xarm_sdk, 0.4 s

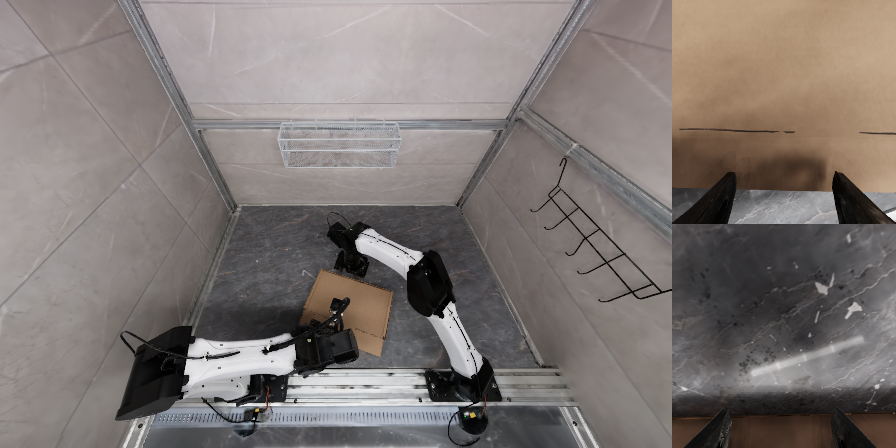R 352 4 35, 2 -2 -100, -35 -94 1, 69. L 132 77 67, 50 -16 -85, -34 -94 -2, 70. Camera -51 66 801, 65 -1 -76, 0 -100 0
right.set_servo_cartesian([351.9, 3.7, 35.4, 179.3, -1.3, -20.2])
right.set_gripper_position(641)
left.set_servo_cartesian([132.4, 77.4, 67.2, -178.7, -31.9, -20.6])
left.set_gripper_position(655)

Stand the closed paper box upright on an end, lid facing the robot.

right.set_servo_cartesian([339.5, 7.8, 35.9, 179.4, 4.6, -19.9])
right.set_gripper_position(652)
left.set_servo_cartesian([136.8, 79.2, 46.8, -178.9, -31.6, -20.2])
left.set_gripper_position(653)
